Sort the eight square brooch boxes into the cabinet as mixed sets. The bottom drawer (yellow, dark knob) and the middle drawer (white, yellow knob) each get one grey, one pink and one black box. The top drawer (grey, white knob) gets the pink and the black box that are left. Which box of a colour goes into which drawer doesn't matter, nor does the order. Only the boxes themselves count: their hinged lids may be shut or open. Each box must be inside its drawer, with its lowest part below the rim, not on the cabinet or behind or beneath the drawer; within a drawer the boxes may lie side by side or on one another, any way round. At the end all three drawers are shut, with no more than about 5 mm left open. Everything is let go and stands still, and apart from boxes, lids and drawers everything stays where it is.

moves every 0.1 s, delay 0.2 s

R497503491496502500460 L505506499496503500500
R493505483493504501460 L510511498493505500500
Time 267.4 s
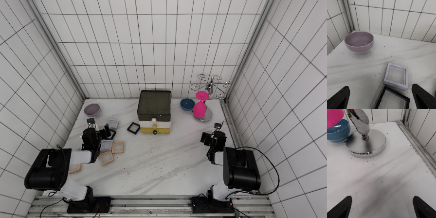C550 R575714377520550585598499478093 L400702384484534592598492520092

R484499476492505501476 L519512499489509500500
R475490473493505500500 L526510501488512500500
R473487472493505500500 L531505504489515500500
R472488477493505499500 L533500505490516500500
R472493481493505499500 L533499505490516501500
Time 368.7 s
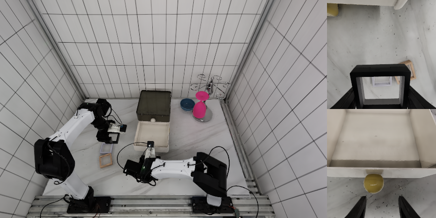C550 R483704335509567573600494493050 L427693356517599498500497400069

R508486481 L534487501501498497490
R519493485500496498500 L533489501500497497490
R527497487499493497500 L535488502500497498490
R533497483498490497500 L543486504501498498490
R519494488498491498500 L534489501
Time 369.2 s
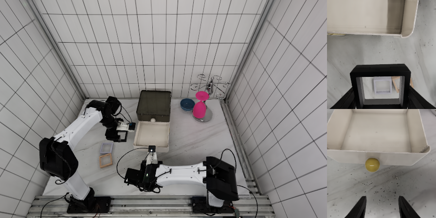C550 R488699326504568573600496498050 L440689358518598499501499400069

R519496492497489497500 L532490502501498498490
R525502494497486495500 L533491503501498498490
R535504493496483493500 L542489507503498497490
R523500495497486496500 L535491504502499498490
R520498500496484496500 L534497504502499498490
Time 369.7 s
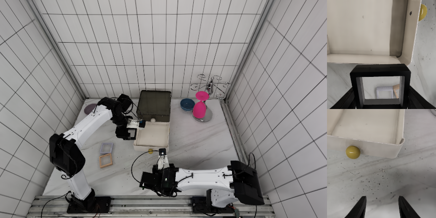C550 R501698320495571570599494513050 L455687359520598500499500400069

R523501502495481494500 L534502506503499498490
R525503502495481494500 L534504507503500498490
R525498504496478497500 L528503505503501498490
R527498507496475497500 L520500505503501498490
R524499508497477497500 L512497505503500498490
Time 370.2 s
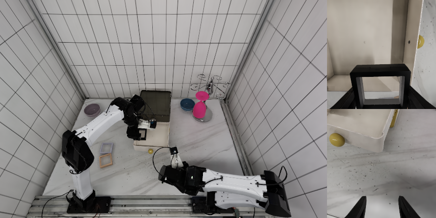C550 R513696320485575564596495529050 L467689359520598498496499400069

R518500508499479498500 L509495506503499498490
R511505507499481497500 L508495505503499498490
R510509507499484497500 L507495505504500498490
R507506509500488499500 L506494504504500498490
R502501508501488501500 L506495504503500498490
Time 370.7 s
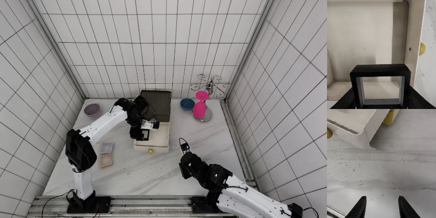C550 R527697324477578558591496541050 L469690359520598498496499400069

R499499509502490502500 L506495504503500498490
R496497508503491502500 L505495503503500499490
R495498507503494502500 L504495503
R496498508503497502500 L502496503
R499500509503501501500 L500497502
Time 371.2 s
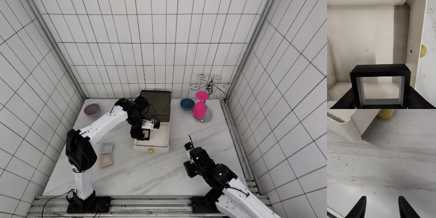C550 R530698325474579555588496547050 L470689360521598500496501400069

R501500511503503501500 L500499501
R501499511504503501500
R501497511504503502500
R499495511504502502500
R498494511504501502500
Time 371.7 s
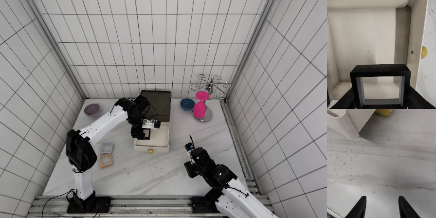C550 R532700325476580555589496545050 L470689360521598501496502400069

R496495510504501501500
R496495509504500502500
R496495509504500502500
R497496508503500501500
R497497506
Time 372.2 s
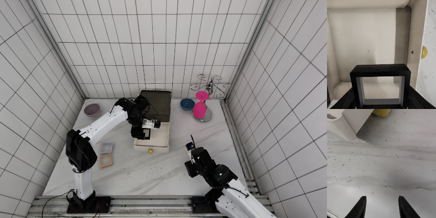C550 R532700326476579557590497544050 L471689360521598501496502400069

R498499503
R499499502
hold
hold
hold
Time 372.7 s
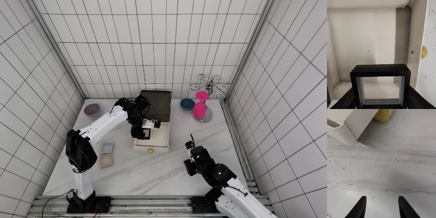C550 R531699328475578558590496544050 L471689360521598501496502400069

hold
L500505503500500499490
L501509507501500499490
L501519507500500500490
L501530505499500502490
L499539503497500504490
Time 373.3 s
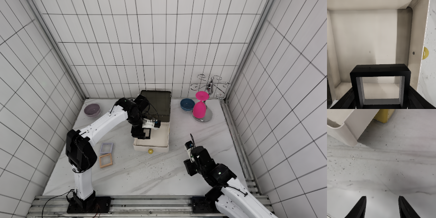C550 R531699328475578558590496544050 L471689361522597503496504400069

L499542503497500504490
L499539503497500504490
L498535502497500504490
L498525501497500503490
L497519498498500502490
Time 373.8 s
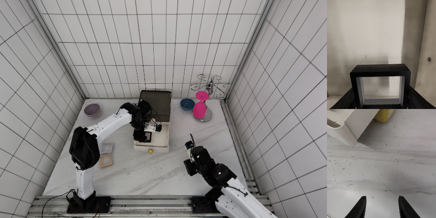C550 R531699328475578558590496544050 L471702362518598499496500400069

L497512497
L497509497
L497506498499500501514
L497505498499500501511
L497505497498500501508
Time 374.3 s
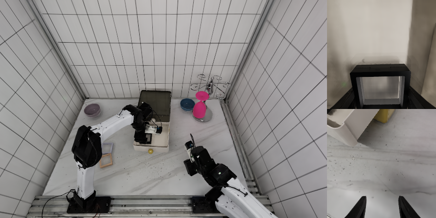C550 R531699328475578558590496544050 L471705362517599498496499400071

L497505497
L497505497
L497505497
L498504498
L499502500
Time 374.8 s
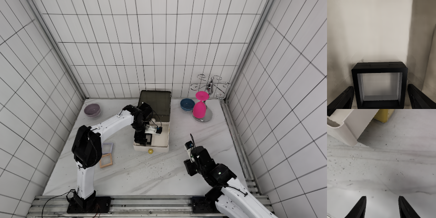C550 R531699328475578558590496544050 L471706361516599497496498400080

L499497498
L498493496
L498478495499499498500
L497463494500497496500
L495443497502491491512
L493426501504484487512
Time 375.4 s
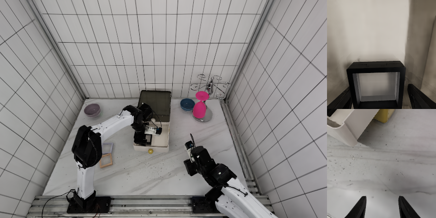C550 R531699328475578558590496544050 L470705360515599495496496400080

L490423505505479484507
L488428508506476483500
L485447507505475485500
L483460508504474486500
L479474506505473488500
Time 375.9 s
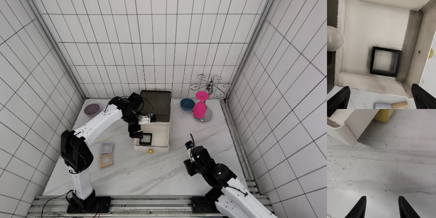C550 R531699328475578558590496544050 L465684363528596507520501402091

L475484506505472489500
L471495504506471491500
L469500506507470493500
L479496508507478495500
L478498509508478495500
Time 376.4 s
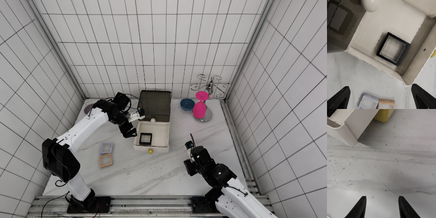C550 R531699328475578558590496544050 L454684362531594517552498414091

L475501509508477495500
L479499505507481496500
L476498507508480497500
L475500508509478497500
L466507505507474497500
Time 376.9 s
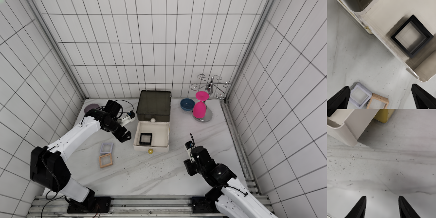C550 R531699328475578558590496544050 L445690361527593524571498430091

L462508505507471497500
L462507507508471497500
L463508507509471497500
L463508508510471497500
L463508509510471498500
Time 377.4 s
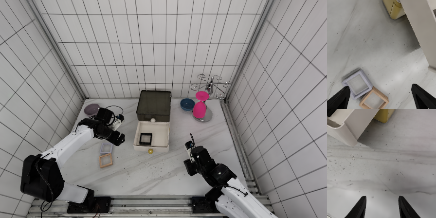C550 R531699328475578558590496544050 L430699358518593531590497457091

L462507511511471498500
L463506513512472498500
L474500513511479499500
L480500513510484499500
L485501513510487500500
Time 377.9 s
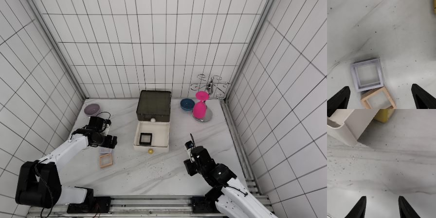C550 R531699328475578558590496544050 L417709356507593537599497489091

L484505510509488500500
L486505509508490500500
L488502510508492500500
L491497511507494500500
L494497509506495501500
